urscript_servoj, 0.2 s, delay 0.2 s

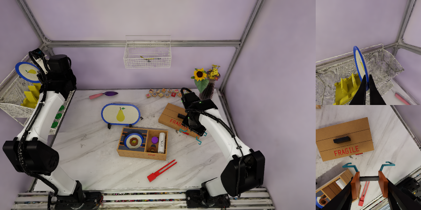R joints 16 83 77 -73 14 53, 281 -256 194, 23 -19 -96, -62 -78 0, 62. L joints -1 98 102 -21 -63 -10, 441 446 427, 45 88 -13, 88 -46 -7, 4. Camera -125 -61 881, 63 -2 -77, -2 -100 0
servoj([0.2804, 1.4536, 1.3496, -1.2744, 0.2526, 0.9331]) # right
rq_move(84) # right
servoj([-0.0132, 1.7148, 1.7835, -0.3663, -1.0982, -0.1731]) # left
rq_move(244) # left

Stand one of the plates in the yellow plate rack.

servoj([0.2804, 1.4536, 1.3496, -1.2727, 0.2526, 0.9331]) # right
rq_move(87) # right
servoj([0.0405, 1.7044, 1.8014, -0.5471, -0.9765, -0.3963]) # left
rq_move(255) # left
